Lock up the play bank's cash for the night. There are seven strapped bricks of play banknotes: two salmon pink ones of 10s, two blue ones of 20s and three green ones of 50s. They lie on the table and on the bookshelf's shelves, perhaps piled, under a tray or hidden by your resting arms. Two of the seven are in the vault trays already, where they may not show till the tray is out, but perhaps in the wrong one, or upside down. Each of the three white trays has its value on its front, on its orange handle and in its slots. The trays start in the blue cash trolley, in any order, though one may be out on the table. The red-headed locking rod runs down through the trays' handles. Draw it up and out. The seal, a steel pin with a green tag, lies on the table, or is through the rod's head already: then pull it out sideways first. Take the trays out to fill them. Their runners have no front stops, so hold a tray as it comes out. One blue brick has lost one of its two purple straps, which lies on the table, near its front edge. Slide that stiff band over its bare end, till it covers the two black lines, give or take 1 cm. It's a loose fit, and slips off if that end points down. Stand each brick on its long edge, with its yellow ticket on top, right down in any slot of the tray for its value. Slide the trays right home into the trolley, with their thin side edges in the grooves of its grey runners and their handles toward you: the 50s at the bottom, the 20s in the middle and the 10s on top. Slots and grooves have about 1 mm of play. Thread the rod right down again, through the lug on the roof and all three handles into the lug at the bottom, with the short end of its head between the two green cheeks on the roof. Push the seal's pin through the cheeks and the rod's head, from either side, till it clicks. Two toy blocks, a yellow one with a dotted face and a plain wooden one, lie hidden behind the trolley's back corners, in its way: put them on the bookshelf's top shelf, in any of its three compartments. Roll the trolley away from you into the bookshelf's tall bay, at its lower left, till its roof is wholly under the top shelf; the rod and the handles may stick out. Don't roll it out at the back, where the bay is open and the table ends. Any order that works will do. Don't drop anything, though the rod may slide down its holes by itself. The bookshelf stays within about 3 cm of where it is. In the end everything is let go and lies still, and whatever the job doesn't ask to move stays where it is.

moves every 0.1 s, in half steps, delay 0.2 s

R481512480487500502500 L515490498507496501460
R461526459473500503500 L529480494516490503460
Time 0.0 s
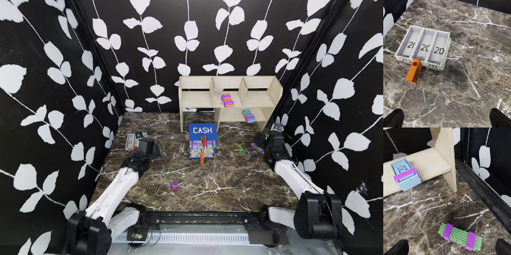C550 R611676381529550581590515459094 L445681363479566572594494533093

R455528451468500503500 L534476493519486503466
R450504444472500501500 L539472492521486503486
R452482443477500498500 L545468492523488505493
R445472439479498497500 L555466493524492506500
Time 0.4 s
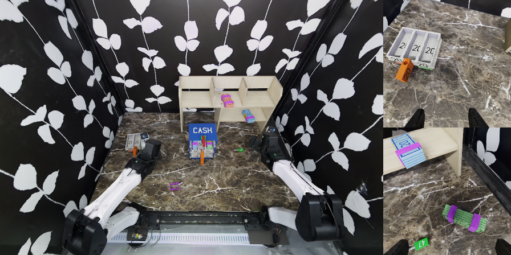C550 R604681377525561575591510461094 L452680362480563575595493531044

R465476452484500497500 L540470498521492503500
R473480446484500494500 L540464501523492502500
R476480438483500492500 L550456502524494500500
R467468429484496491500 L569454501526500502500
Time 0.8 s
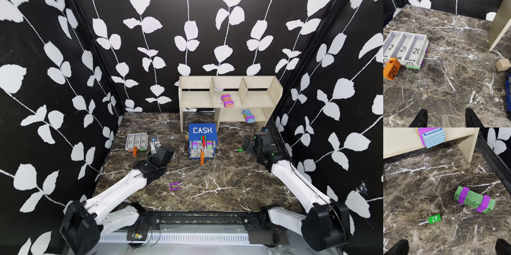C550 R594679370521568570594506465094 L463678359481557580596494527041

R473464443488498492500 L557456503524498500500
R484466437488498489500 L551456503524496500500
R491470430488498486500 L557456503524498500500
R487466419487494485500 L571452502526502502500
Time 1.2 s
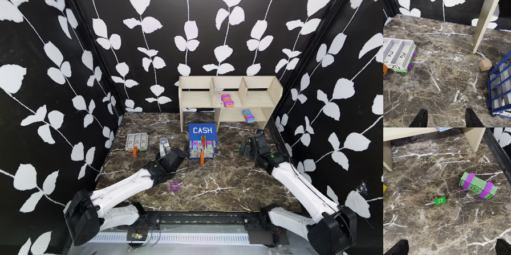C550 R586676362519573565596501471094 L474676358484550585597494522041

R497464432491498486500 L558458501521500500500
R509462430491498483500 L558456501521500500500
R517464424491496481500 L562456500523500499500
R517460413489492479500 L575456498524502497500
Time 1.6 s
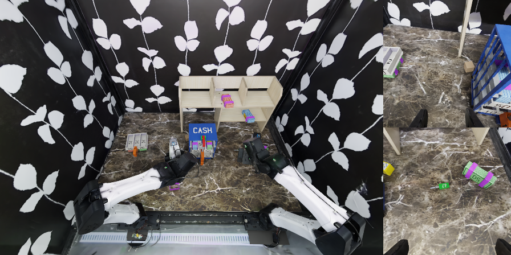C550 R581673354517576562597496478094 L485673356488545589599495516041

R519462428492496482500 L561460498521500498500
R515456438499494486500 L559458500521498498500
R510452447504488490500 L564454498523500499500
R502444448508484494500 L573454496523502502500
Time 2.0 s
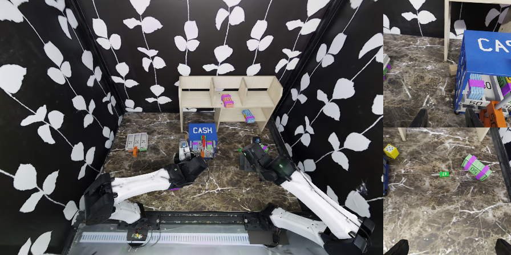C550 R579668342517578560598488487094 L498670355493537593599495510041

R505446459511488497500 L562460497520502502500
R514464475508496494500 L552466499516500503500
R521482489504504493500 L544472499513500504500
R522488496504506493500 L541476497511502502500
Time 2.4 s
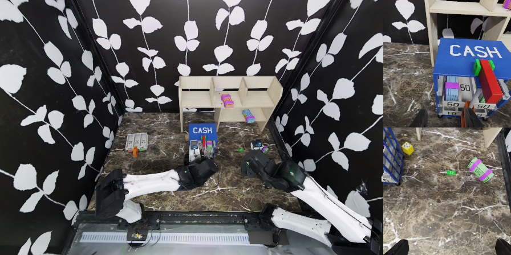C550 R576661335510577563599488498094 L509667353497530595600494505041

R518486498504506496500 L537482495510502504500
R516486501506506497500 L530482497510500504500
R516486501506506497500 L525482499507498504500
R513488501506504497500 L521482500507498504500
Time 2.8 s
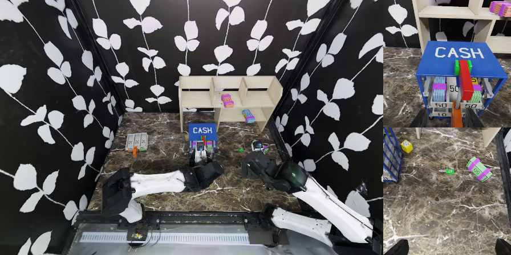C550 R577661334511577563599487499094 L516666352500527596600495501041

R510490501 L518482500506498503500
R506494500 L517486499506498503500
R503496500 L517486499506498503500
L514486499506498503500
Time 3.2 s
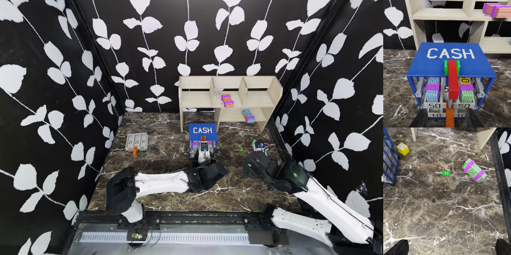C550 R578660334514575564599485496094 L519666352501526597600496500041

L507486501506498503500
L503486503506496503500
L503486503506496503500
L501488501504496501500
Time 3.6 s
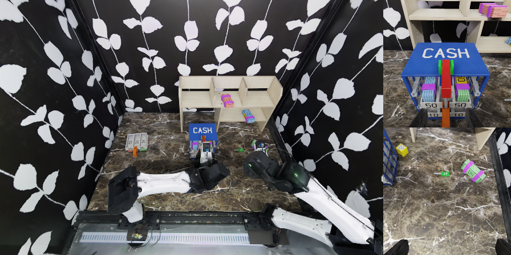C550 R579659334514575565599485496094 L521666351502526597600496499041

L501488501504496501500
L501490501
L499494501
hold
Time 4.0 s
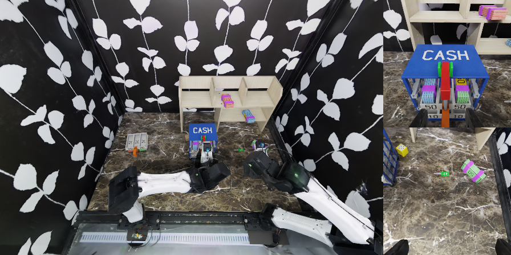C550 R579659334514575565599485496094 L522665352501524597600496500041

hold
hold
hold
L508498518501504499500
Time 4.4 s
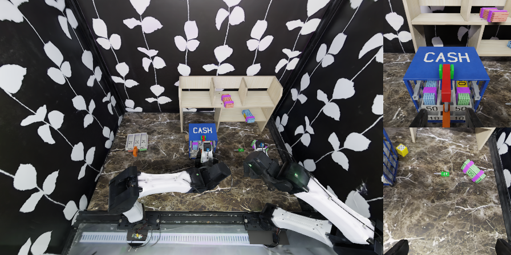C550 R579659334514575565599485496094 L521664352500524597600497501041

L512498532503506497500
L513500533501506496500
L506510535
L503518530496506502500
L501520525496506502500
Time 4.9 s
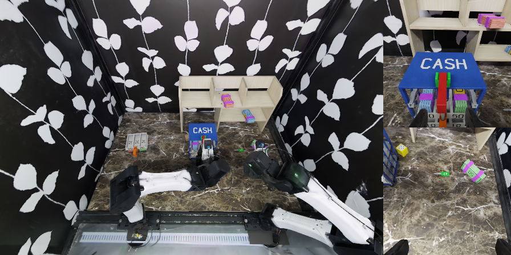C550 R579659334514575565599485496094 L523662355501521598600495500041

L500522521496506504500
L501522517497506503500
L498526514496504504500
L495528514494502503500
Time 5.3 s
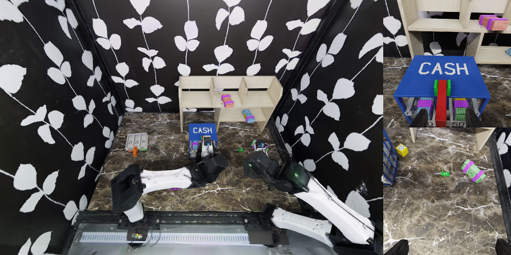C550 R579659334514575565599485496094 L523662359501521598600495500041

L492528517494502503500
L494524513494502503500
L496522510494502503500
L499520504494504503500
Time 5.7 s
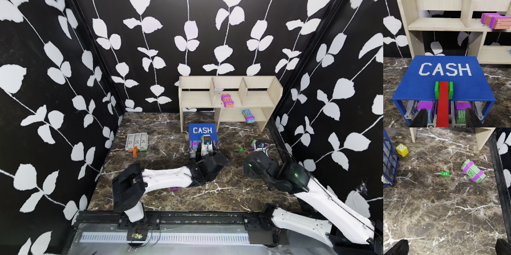C550 R579659334514575565599485496094 L522663361500521598600496501041

L500520503496504502500
L499518504496504502500
L499518504496504502500
L499516501
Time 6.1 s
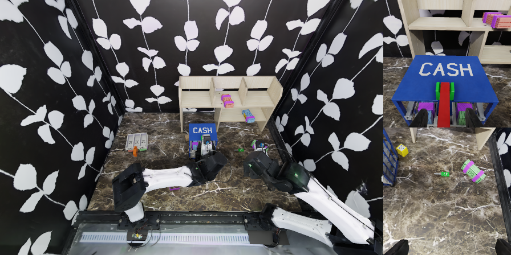C550 R579659334514575565599485496094 L522664361500521598600496501041

L500512500
L500506500
hold
hold
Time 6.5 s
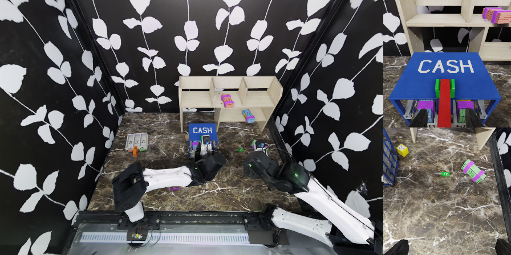C550 R578659334514575565599485496094 L522666362501523597600497500041

hold
hold
L500498500500500500460
L499498499500500500460
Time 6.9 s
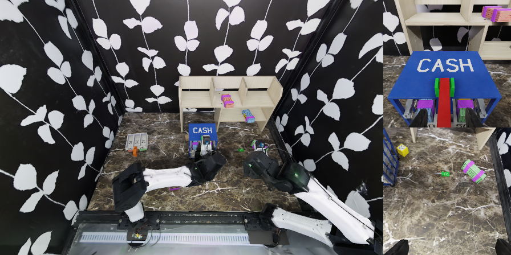C550 R578659334514575565599485496094 L522666362501523597600497500041

L499498499500500500483
L500498500500500500489
L501498499500500500489
L501498499500500500489
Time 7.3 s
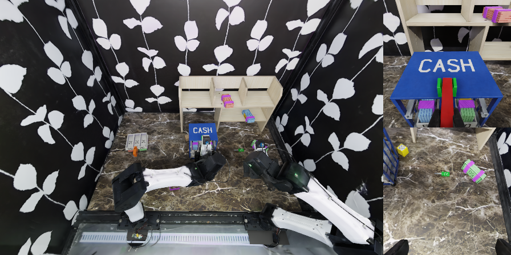C550 R578659334514575565599485496094 L521666362501523597600497500012

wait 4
L499486499497500503490
L494474497496500507490
L494456497496500507490
L493442496498500509490
L493426493498502509490
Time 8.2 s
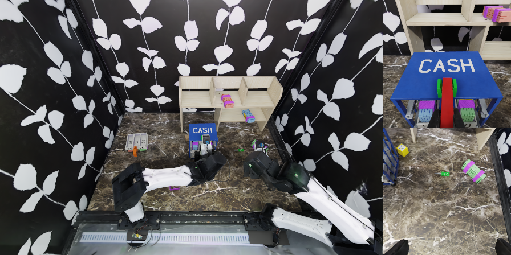C550 R578659334514575565599485496094 L521665362500524597600498500012

L490410493500502508490
L488390495502502507490
L486374495505502507490
L483364492506500505490
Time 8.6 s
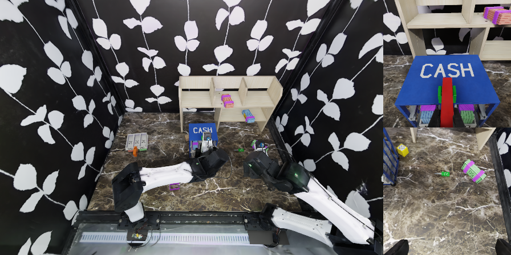C550 R578659334514575565599485496094 L522661362499528596600499501012

L477364493507498507490
L474370493507496507490
L473384491507496507490
L473398491505496507490
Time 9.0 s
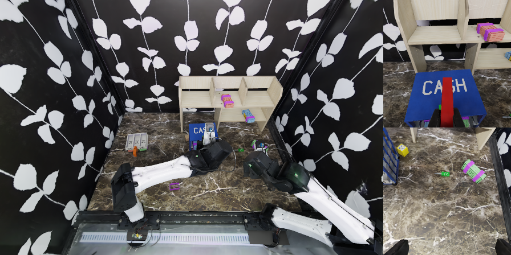C550 R578659334514575565599485496094 L523646363502528596600499499012

L474408493505496507490
L476412494503494508490
L478422494502494510490
L481436497502494513490
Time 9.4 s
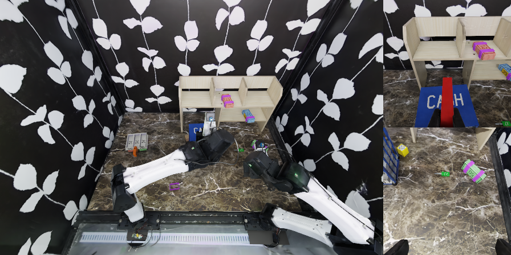C550 R578659334514575565599485496094 L522630362503526597600497498012

L484446497501494514490
L486450498501494514490
L486448498501494514490
L487452496500496508490
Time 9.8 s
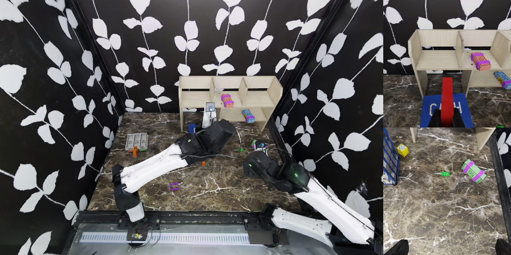C550 R578659334514575565599485496094 L521618362503526597600496498012

L487456496500496506490
L480496493489506506490
L471530490479514508490
L458562487471520511490
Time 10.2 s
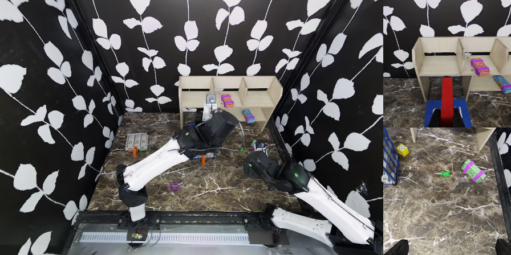C550 R578659334514575565599485496094 L520610362503526597600497498012

L440562483469520507490
L428552481469518502490
L427544480472518501490
L431548481472520504490
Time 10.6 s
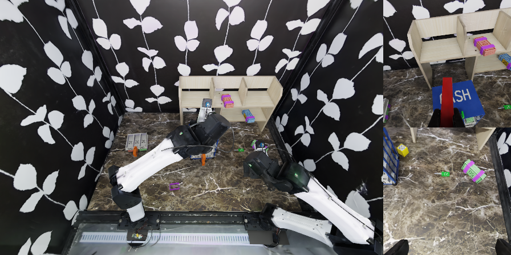C550 R578659334514575565599485496094 L515620361507541591599506489012

L435556482474522508490
L460538485481518507490
L461536484481518507490
L457538485481520507490
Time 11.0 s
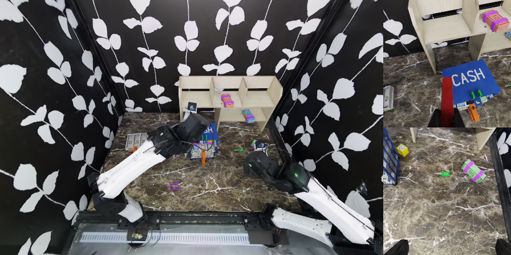C550 R578659334514575565599485496094 L504628359511553584598506483012

L437552486476520511490
L451534485482518508490
L457530485483520507490
L455536484482522508490
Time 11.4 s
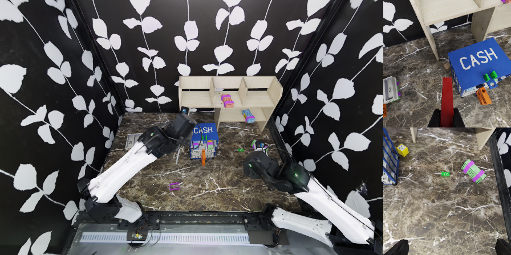C550 R578659334514575565599485496094 L494637359513565575596509475012

L440550486479520511490
L457534485485518508490
L458532484486520506490
L454536485483522507490
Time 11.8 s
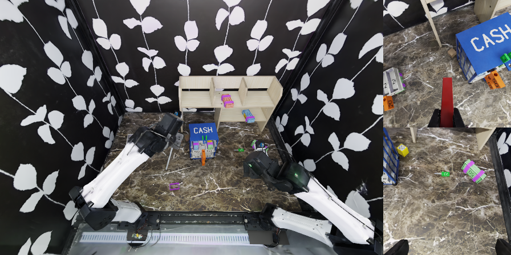C550 R578659334514575565599485496094 L485644358514574566594510468012

L438548488481520509490
L457534488485518508490
L461536486485520508490
L455538487485522508490
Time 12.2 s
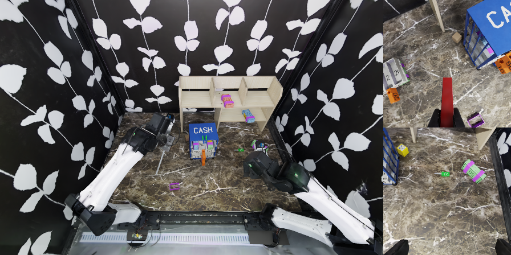C550 R578659334514575565599485496094 L475652357513581557592511463012

L438548488482520511490
L453536487486518509490
L457534485486520509490
L453538490485520511490
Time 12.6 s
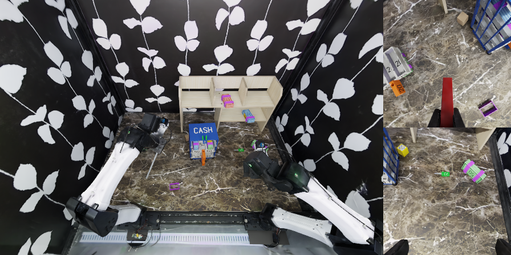C550 R578659334514575565599485496094 L466659357512587547590511457012

L439550490481518512490
L451544491482516511490
L453548492479518511490
L450550493479518511490
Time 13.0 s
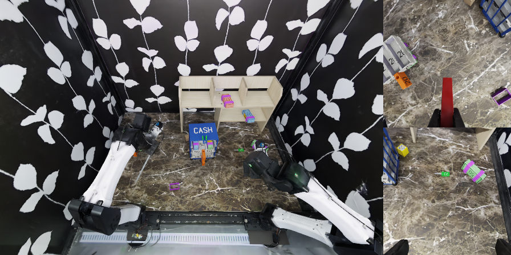C550 R578659334514575565599485496094 L456665356509592539587512452012

L437558492475516513490
L451550491479516511490
L453550490478518510490
L450550490478518510490
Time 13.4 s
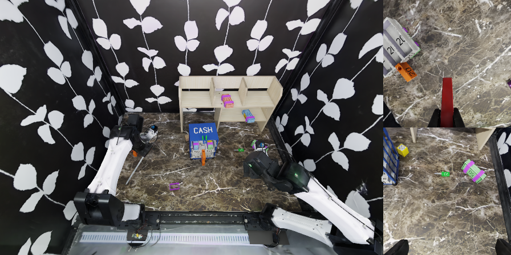C550 R578659334514575565599485496094 L446673356504596528584512447012

L437558489475516510490
L448550488478514510490
L447550487476514511490
L443550489477514514490
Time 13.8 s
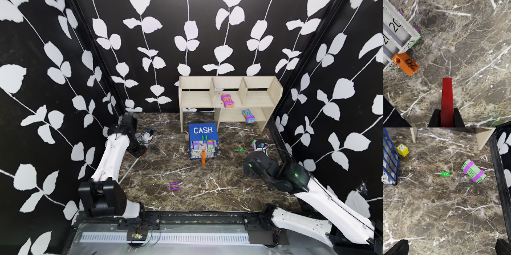C550 R578659334514575565599485496094 L438681356501598517581509442012

L430558488474512514490
L441550487477510514490
L443552492479508511490
L443554494479504508490
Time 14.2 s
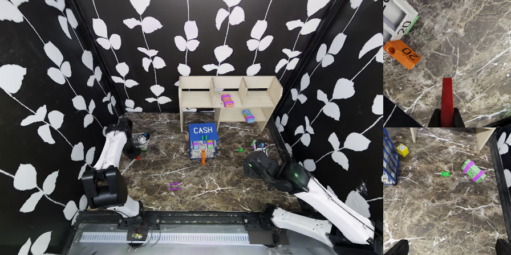C550 R578659334514575565599485496094 L429689355497600506578506438012

L443556494481502507490
L459556495485500505490
L477550495490502505490
L491542492493502502490
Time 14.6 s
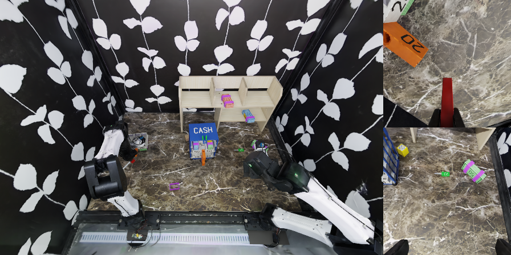C550 R578659334514575565599485496094 L420697356494600497578503438012

L494538492493502502490
L495532490494502500490
L495528490
L495526490
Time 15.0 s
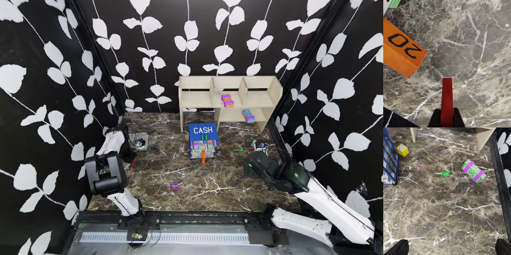C550 R578659334514575565599485496094 L419703356493600495578502437012

L497526492
L497528492
L498528490
L497522489
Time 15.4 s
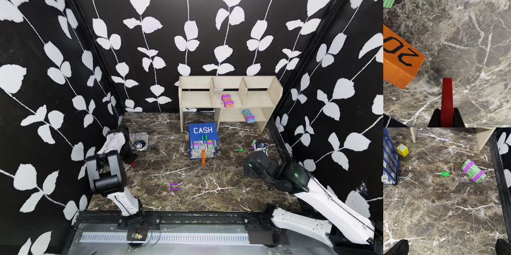C550 R578659334514575565599485496094 L418706356493600495577503437012

L498520487494500500490
L502524486493500499490
L503524484491500498490
L505522486493500496490
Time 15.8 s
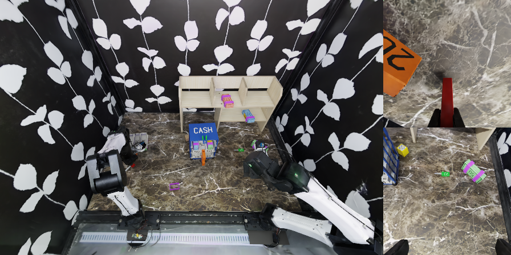C550 R578659334514575565599485496094 L418708355491599494577503437012

L508518488494500495490
L508516491495500493490
L508516491495500493490
L508514491495500493490
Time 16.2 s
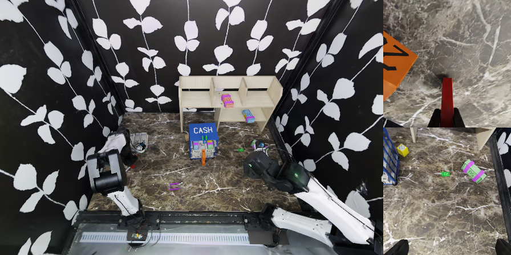C550 R578659334514575565599485496094 L417709354490599492577503436012

L510514492495500493490
L510514492497500494490
L508512494497500494490
L508508497
L508506497
L508506497
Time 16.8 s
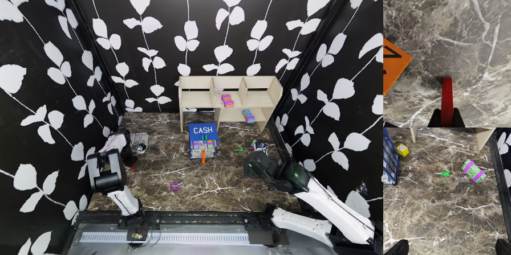C550 R578659334514575565599485496094 L417710354490599491577502436012

L508506497
L508506497
L508506497
L508506497
L508506497
L508506497
L508506497
L508506497500498494527
L508506497500498494528
L506504497498498496521
L499494499
L494490500
L494490500
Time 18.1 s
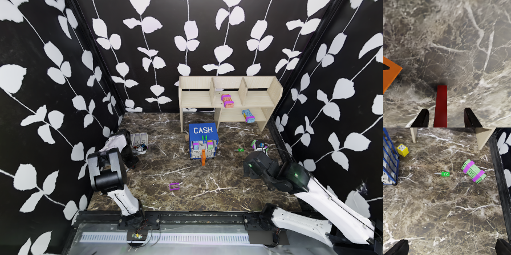C550 R578659334514575565599485496094 L419713354494599491577498436038

L493490502
L493490502
L493490502
L493492502
L497464503
